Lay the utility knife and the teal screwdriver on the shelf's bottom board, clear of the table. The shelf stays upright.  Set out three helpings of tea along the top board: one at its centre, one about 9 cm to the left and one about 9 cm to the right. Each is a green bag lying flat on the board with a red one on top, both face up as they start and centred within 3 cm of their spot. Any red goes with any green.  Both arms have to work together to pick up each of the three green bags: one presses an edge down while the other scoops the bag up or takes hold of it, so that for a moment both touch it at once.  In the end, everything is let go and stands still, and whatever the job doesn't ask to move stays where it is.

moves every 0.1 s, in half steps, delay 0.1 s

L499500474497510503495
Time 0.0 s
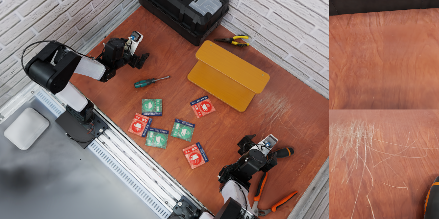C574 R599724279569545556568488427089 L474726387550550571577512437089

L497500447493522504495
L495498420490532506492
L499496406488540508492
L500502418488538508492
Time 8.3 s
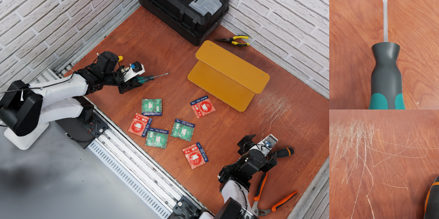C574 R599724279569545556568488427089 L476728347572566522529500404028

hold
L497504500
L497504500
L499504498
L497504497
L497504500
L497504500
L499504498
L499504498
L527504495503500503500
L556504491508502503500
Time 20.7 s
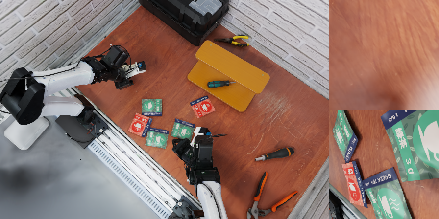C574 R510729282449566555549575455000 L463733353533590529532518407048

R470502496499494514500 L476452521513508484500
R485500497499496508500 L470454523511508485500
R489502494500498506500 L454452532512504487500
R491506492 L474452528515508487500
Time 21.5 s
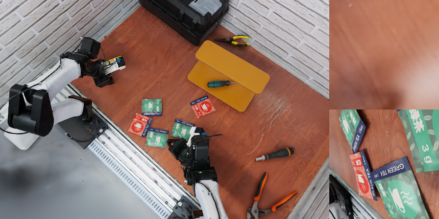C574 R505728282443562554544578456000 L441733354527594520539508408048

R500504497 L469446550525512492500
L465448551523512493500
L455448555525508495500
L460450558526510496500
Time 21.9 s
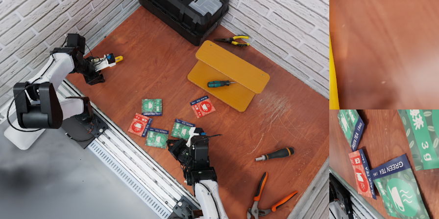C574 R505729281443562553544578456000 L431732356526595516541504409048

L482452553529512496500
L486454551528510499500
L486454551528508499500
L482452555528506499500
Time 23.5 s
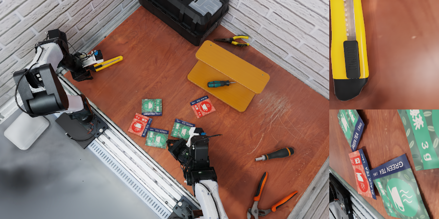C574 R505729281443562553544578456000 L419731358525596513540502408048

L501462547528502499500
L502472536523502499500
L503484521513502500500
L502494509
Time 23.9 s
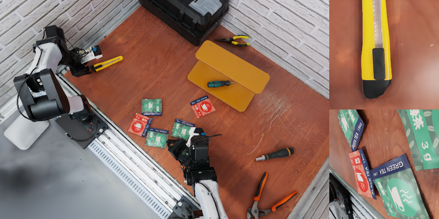C574 R505729281443562553544578456000 L419727363525594523539512409048

L501498504
hold
hold
hold
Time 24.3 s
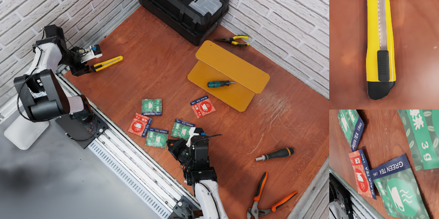C574 R505729281443562553544578456000 L419726364525594525539514409048

L509518508500502500500
L517534517500504500500
L523554520
L522568516496502498500
L511568509
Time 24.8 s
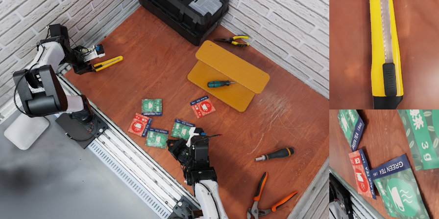C574 R505729281443562553544578456000 L422730367526593525535515408048

L502560509
L500550506
L498544501
L500532497497496500495
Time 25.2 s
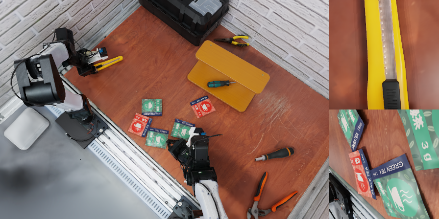C574 R505729281443562553544578456000 L422737369527593525535515407048

L502524493496498501495
L502518490494498500492
L501518486493496501492
L503518485493496501492
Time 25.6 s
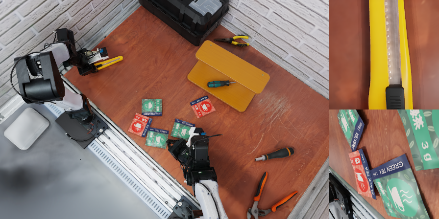C574 R505729281443562553544578456000 L422739370527593526535516408040

L501518483493496501492
L501516483493498501492
L500516484493498501492
L500516484493498501495
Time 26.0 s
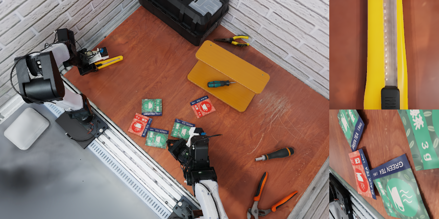C574 R505729281443562553544578456000 L423739370527593526536516408032

L500516484493500501495
L500506484493500501506
L500498484493500501500
L500474484493500501500
L498448486494500502500
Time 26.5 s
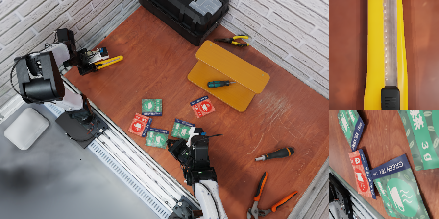C574 R505729281443562553544578456000 L423739370527593526536516408032

L498434489
L499426498
L499450496
L499472490
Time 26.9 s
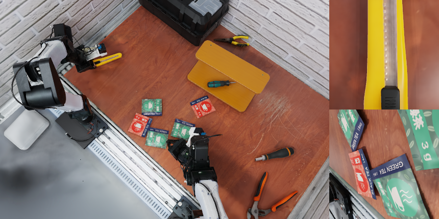C574 R505729281443562553544578456000 L422731370526593526536515408032

L499486490
L499486496
L498484501
L497484503
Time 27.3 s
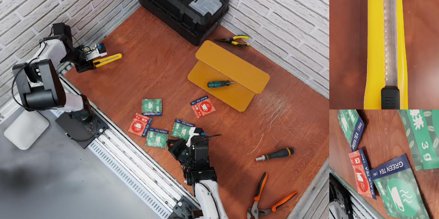C574 R505729281443562553544578456000 L423730368527594523536512408032

L497486505
L497488505
L500494503
hold
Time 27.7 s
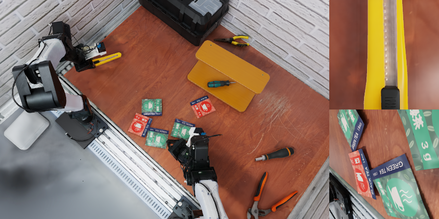C574 R505729281443562553544578456000 L423729369526594524536513408032

hold
hold
L529500491503502500500
L557500480503506500500
L557502477
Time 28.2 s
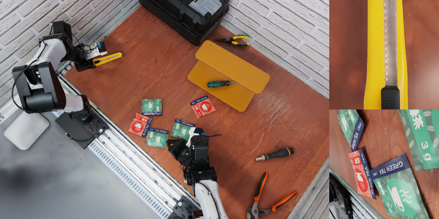C574 R505729281443562553544578456000 L425728368526594524534515407032

L559510468499500498500
L561516466499498498500
L574516463500498500500
L556512476
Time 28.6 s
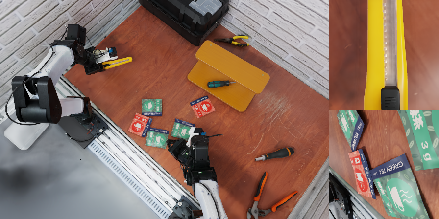C574 R505729281443562553544578456000 L437727363528593524527516405032

L552512481500492500500
L557514480503492500500
L570514474503496500500
L555512481503494500500
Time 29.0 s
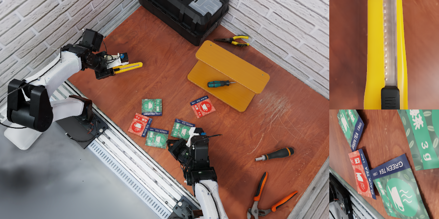C574 R505729281443562553544578456000 L448727358528593523522517404032

L552510490504490499500
L558510487506492500500
L572510483506494500500
L556512489506494500500
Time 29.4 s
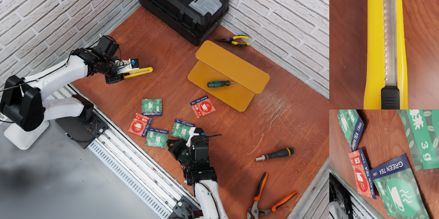C574 R505729281443562553544578456000 L459727353529593523518518403032

L557508496506490500500
L567500498509492498500
L584498494510494497500
L571494500510494494500
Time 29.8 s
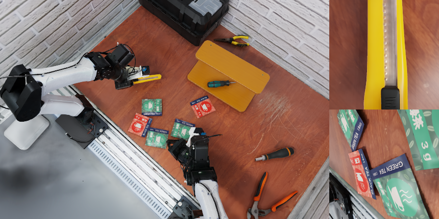C574 R505729281443562553544578456000 L468729347527594522514518403032

L571494502510492494500
L575494501510494494500
L590496494512496495500
L574498497509496495500
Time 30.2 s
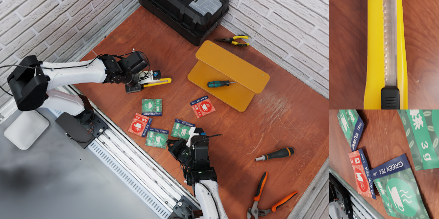C574 R505729281443562553544578456000 L477729344527593523512520403032

L572498498509494495500
L575496496509494495500
L589498490510498494500
L574498491509498495500
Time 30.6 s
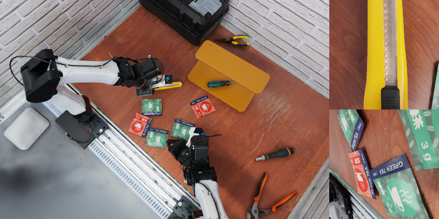C574 R505729281443562553544578456000 L489729341528593524510522403032

L573500496509498495500
L577500494509498495500
L589502487510500497500
L570504490507500496500
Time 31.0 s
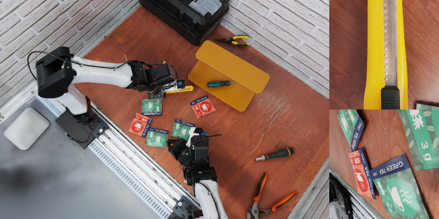C574 R505729281443562553544578456000 L501728337530592525506524403032

L569504491509498498500
L570506492509498498500
L585506488510500499500
L565510489507500499500
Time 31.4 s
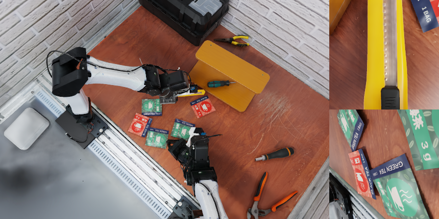C574 R505729281443562553544578456000 L515727332532591525503526403032

L563510493508500501500
L564512495508500503500
L583512492510502502500
L564514495507500502500
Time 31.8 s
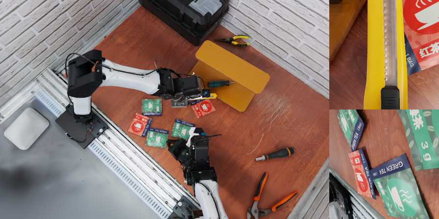C574 R505729281443562553544578456000 L527727329534590526499528404032

L558516497508502503500
L561516500507502505500
L581516499508502503500
L564518498508502503500
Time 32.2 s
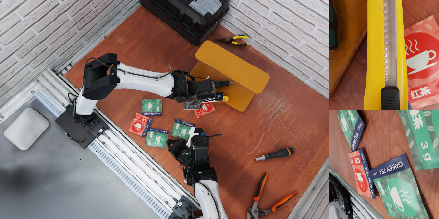C574 R505729281443562553544578456000 L539726327535590526497529404032

L560522499508504506500
L561524503509506508500
L579522506511506506500
L552526505509504508500
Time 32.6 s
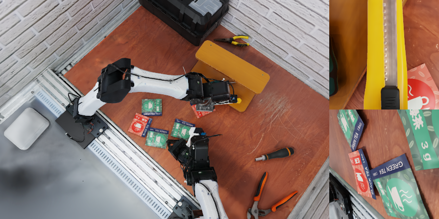C574 R505729281443562553544578456000 L549726325536589526495530405032

L538534517508504509500
L529540528509504511500
L537540537509504508500
L523538530507502508500
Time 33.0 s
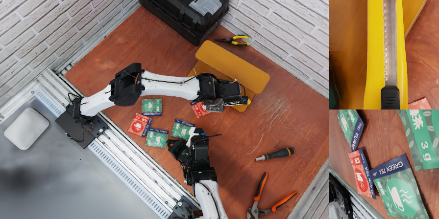C574 R505729281443562553544578456000 L560727325537589527492532405032

L512542535507500508500
L507542542505498506500
L511540543504498505500
L511540541504498505500
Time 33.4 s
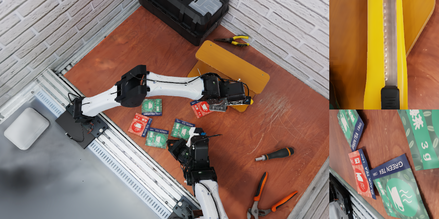C574 R505729281443562553544578456000 L563729327536589527491533406032

L512540535
L507542526
L504544520
L503546519
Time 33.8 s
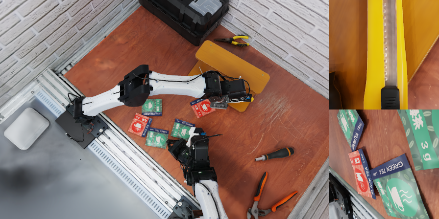C574 R505729281443562553544578456000 L565731330536589528491533406032

L503546519
L503544519
L502542517
L502542517
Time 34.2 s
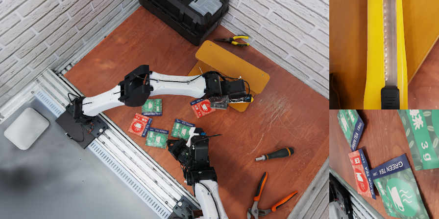C574 R505729281443562553544578456000 L565731330535589528491533406032

L502542517
L500542518
L499538517
L498526513
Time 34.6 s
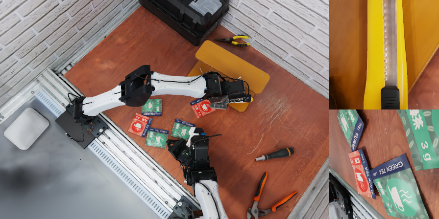C574 R505729281443562553544578456000 L565735331535589528491533406032

L500508506
L497508503
L496508501
L496508501
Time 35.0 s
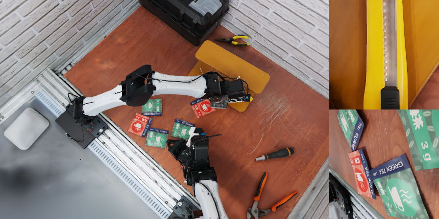C574 R505729281443562553544578456000 L565736332535589528491534406032

L496508501
L496506501
L496508501
L496506501
L496506501
L496506501
L496506501
L496506501501500502516
L496506501501500502516
L497502500501500502511
L503492497
